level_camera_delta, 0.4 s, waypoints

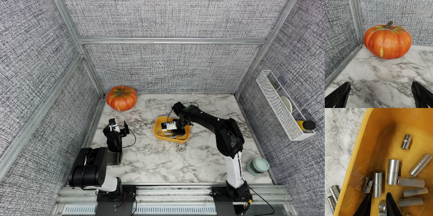R 76 814 445, -35 93 -6, -13 2 99, 22. L -284 748 475, -23 18 96, 97 0 24, 92. Camera 872, 0 78 63, 100 0 0

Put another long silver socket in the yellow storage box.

R508437481508485481499 L500500500
